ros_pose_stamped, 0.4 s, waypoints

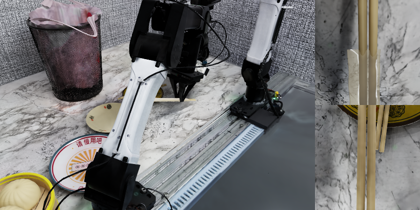R 268 -242 86, 7 44 -89, 99 -16 0, 9. L 149 -86 70, -1 21 -98, -100 0 1, 14. Camera -282 464 516, 57 -60 -57, -72 -69 0
right_pose: {position: {x: 0.2675, y: -0.2420, z: 0.0861}, orientation: {x: -0.740, y: -0.633, z: -0.176, w: 0.148}}
right_gripper: {position: 0.0090}
left_pose: {position: {x: 0.1487, y: -0.0864, z: 0.0702}, orientation: {x: -0.703, y: 0.704, z: 0.077, w: 0.071}}
left_gripper: {position: 0.0144}

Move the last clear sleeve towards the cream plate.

right_pose: {position: {x: 0.2714, y: -0.2499, z: 0.0848}, orientation: {x: -0.750, y: -0.626, z: -0.163, w: 0.137}}
right_gripper: {position: 0.0000}
left_pose: {position: {x: 0.1496, y: -0.0733, z: 0.0660}, orientation: {x: -0.698, y: 0.701, z: 0.102, w: 0.102}}
left_gripper: {position: 0.0080}
